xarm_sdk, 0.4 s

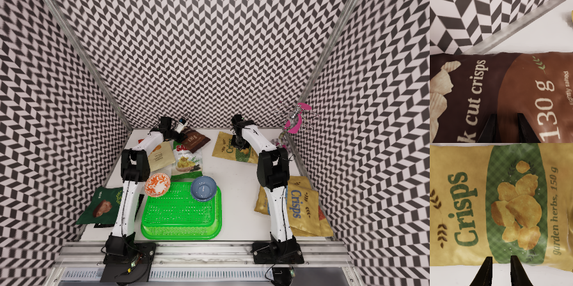R 512 -201 79, 28 -9 -95, -27 -96 1, 18. L 637 153 39, 52 -49 -70, -63 -77 7, 22. Camera -45 -55 793, 64 1 -77, 0 -100 -1
right.set_servo_cartesian([512.1, -200.6, 78.6, 179.1, -17.4, -15.2])
right.set_gripper_position(172)
left.set_servo_cartesian([637.3, 153.5, 38.9, 174.1, -45.7, -35.3])
left.set_gripper_position(205)

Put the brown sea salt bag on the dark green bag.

right.set_servo_cartesian([512.1, -200.6, 78.6, 179.0, -17.4, -15.2])
right.set_gripper_position(179)
left.set_servo_cartesian([638.0, 150.2, 35.7, 173.8, -45.5, -34.8])
left.set_gripper_position(228)
